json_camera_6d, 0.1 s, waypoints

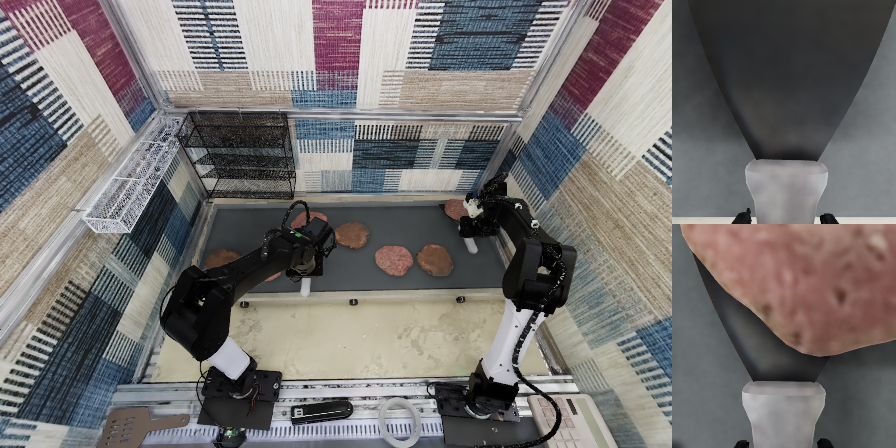R 449 32 975, -1 31 95, 100 -1 1, 31. L -88 143 861, -2 38 93, 100 0 2, 31. Camera 865, 1 -63 -77
{"right": {"position": [0.449, 0.032, 0.975], "rotation": [-0.013, -0.951, 0.310, 1.000, -0.009, 0.014], "gripper": 0.031}, "left": {"position": [-0.088, 0.143, 0.861], "rotation": [-0.008, -0.927, 0.375, 1.000, 0.001, 0.024], "gripper": 0.031}}

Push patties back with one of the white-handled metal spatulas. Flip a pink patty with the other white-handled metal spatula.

{"right": {"position": [0.450, 0.032, 0.978], "rotation": [-0.035, -0.986, 0.165, 0.999, -0.032, 0.020], "gripper": 0.000}, "left": {"position": [-0.088, 0.143, 0.860], "rotation": [-0.012, -0.928, 0.373, 1.000, -0.005, 0.021], "gripper": 0.000}}
